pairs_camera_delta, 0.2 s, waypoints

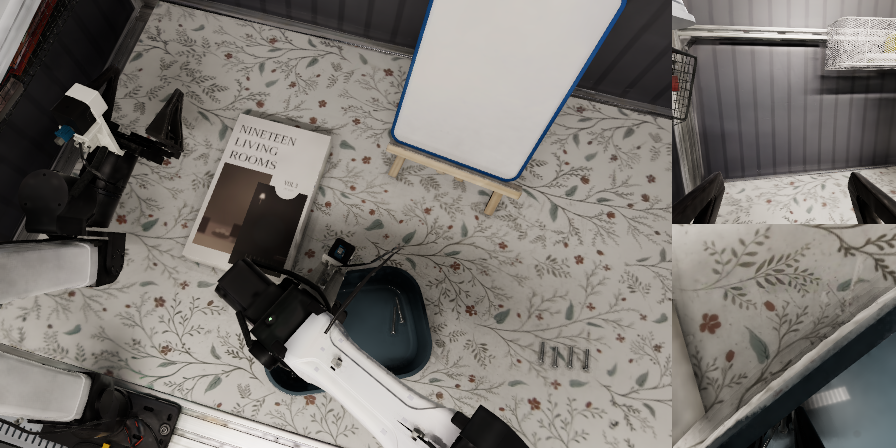R -30 124 724, 15 -2 99, 85 51 -12, 20. L -256 -182 610, 38 -92 4, 92 38 -10, 90. Camera 750, 0 -32 -95

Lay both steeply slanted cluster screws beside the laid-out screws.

R: position x=+2 y=+0 z=-7 rotation rx=-0.7 ry=+0.6 rz=+0.4 grip=-1 | L: position x=+0 y=+0 z=+0
